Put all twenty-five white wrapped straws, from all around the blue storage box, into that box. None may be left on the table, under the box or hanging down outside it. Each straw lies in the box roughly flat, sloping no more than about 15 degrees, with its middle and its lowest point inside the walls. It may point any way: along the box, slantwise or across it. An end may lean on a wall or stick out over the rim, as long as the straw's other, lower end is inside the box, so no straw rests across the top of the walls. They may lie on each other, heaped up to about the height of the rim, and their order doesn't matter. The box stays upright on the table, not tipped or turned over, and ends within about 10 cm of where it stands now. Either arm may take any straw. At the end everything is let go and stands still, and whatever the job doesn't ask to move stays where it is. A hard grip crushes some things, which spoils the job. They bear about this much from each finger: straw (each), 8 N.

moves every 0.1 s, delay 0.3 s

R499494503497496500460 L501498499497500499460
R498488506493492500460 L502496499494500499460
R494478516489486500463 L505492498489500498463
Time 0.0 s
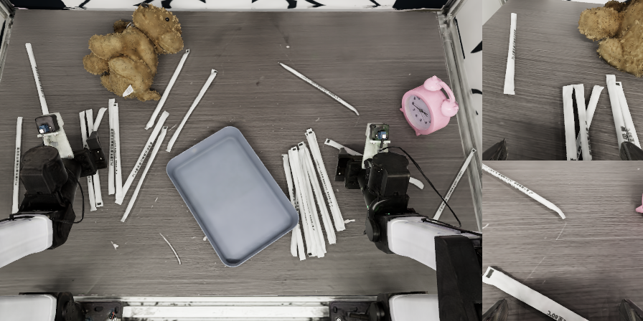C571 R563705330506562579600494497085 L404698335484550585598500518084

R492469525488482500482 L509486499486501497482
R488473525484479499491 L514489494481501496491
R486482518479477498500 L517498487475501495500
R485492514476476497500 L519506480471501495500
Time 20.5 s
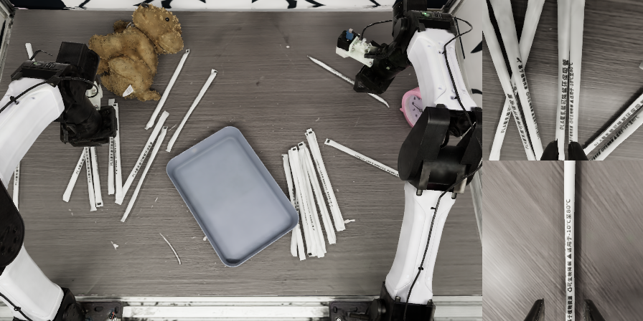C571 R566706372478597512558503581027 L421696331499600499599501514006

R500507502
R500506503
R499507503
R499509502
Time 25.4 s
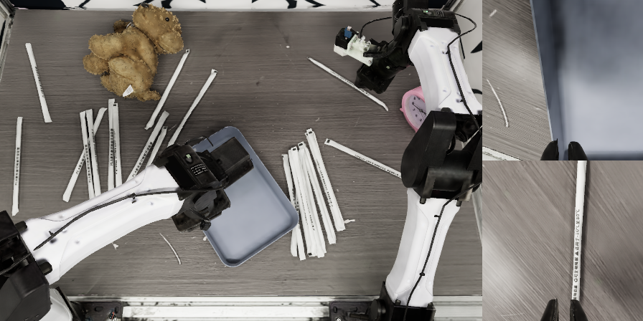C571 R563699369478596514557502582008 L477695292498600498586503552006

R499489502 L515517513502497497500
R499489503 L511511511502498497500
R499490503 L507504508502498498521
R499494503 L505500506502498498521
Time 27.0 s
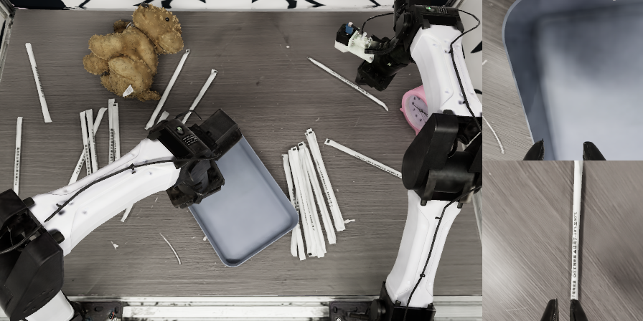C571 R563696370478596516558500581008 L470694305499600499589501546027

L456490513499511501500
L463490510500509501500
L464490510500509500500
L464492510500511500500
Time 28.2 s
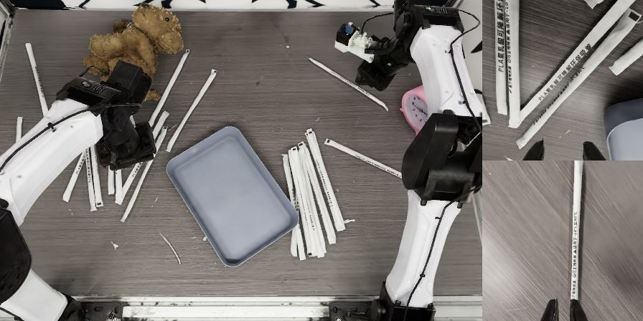C571 R563696370478596516558500581008 L440692320500600498596501529027

L484512509501507500500
L484512507500505500500
L486511506500504500500
L488509504500503500500
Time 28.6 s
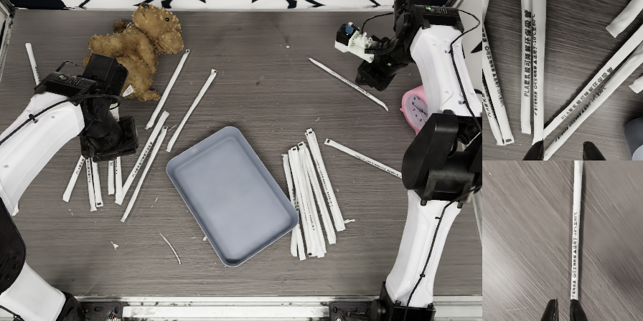C571 R563696370478596516558500581008 L432694324500600499597500522027

L490507503
L490507503500502500500
L490507503
L490507503500502500500
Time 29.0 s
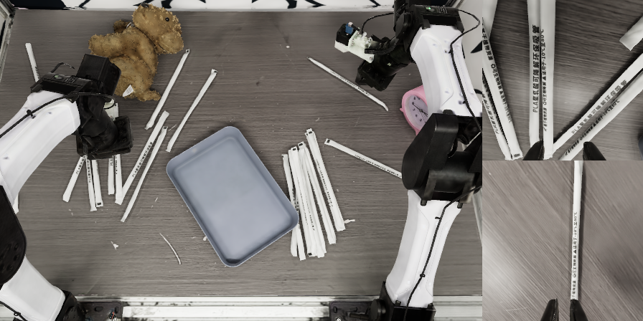C571 R563696370478596516558500581008 L429697325500600499598500520027

L492505501
L494503500
L495502499
L495501499
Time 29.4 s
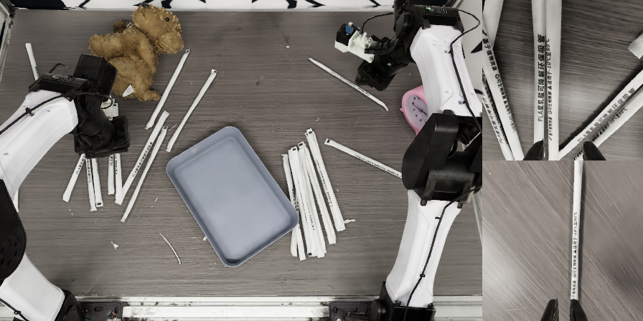C571 R563696370478596516558500581008 L427699326500600499598500519027

L496501499
L496501499
L498500499
hold
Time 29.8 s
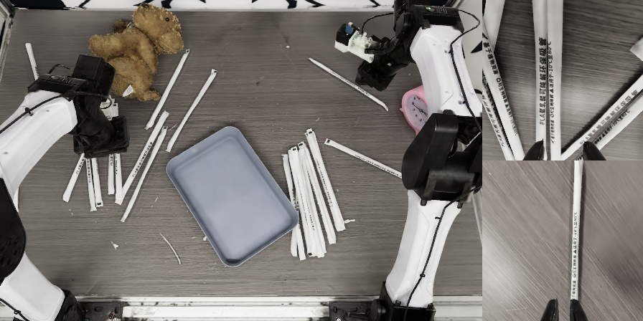C571 R563696370478596516558500581008 L426699327500600499598500518027

hold
hold
R499507506499501500520 L501497501500501500500
R498513512499501500520 L502495502500502500500
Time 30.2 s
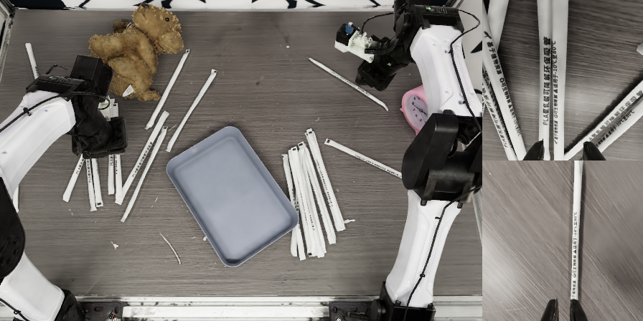C571 R563696370478596516558500581008 L426700326500600499598500518027

R498528513497502500511 L505493504500504500500
R498544508495503501500 L509491506500506500500
R498540502495503501500 L514490510500508500500
R499528502497502500500 L516492511500509500500
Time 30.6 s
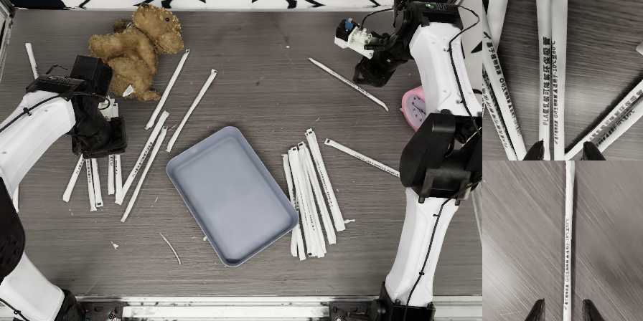C571 R562697374478596518558498581027 L426699326500600499599500516027

R499518501 L520493510500510500500
R498515501 L520494509499510500500
R498517500 L520494510499510500500
R498520498 L520495511499510500500
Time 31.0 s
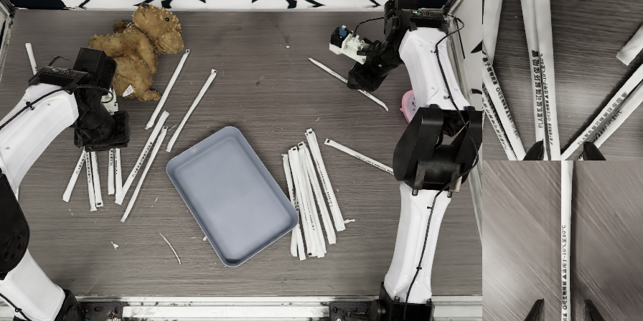C571 R562705375478596515559501581027 L429697330500600500600500510027

R499522497497501500500 L520496510499510500500
R499522497497501500500 L520496509499511501500
R500519497497501500500 L520496509499511501500
R500517496497501500500 L520496509500511500500
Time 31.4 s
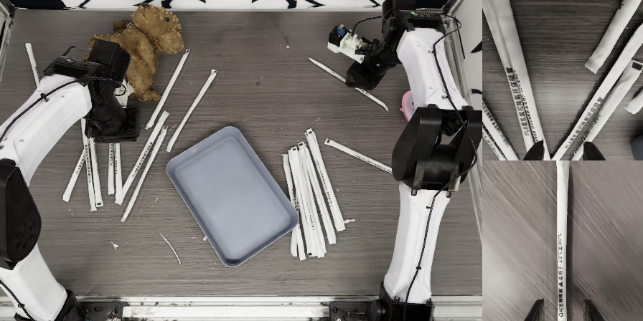C571 R561706376478596516559500581027 L434697334500600500600500500027

R500515496497501500500 L520496509499510500500
R500514495497501500500 L520497509499510500500
R500513495497501500500 L521497510499510501500
R500513495497501501500 L521498508499511501500
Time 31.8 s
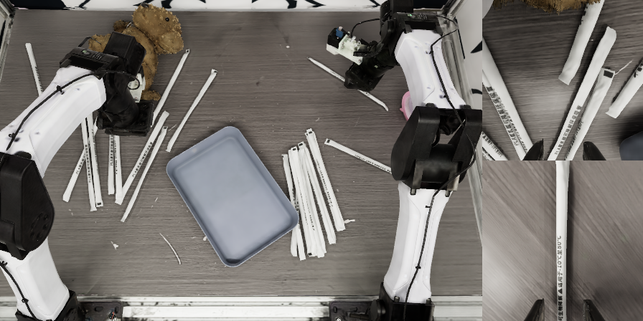C571 R561707376478596516559500581027 L439696337500600500600500492027

R500510496497501500481 L520498507499511501500
R501506498498501500481 L520498508499511500500
R501502498499500500491 L519498508499510500500
R500502497 L520499509499510500500
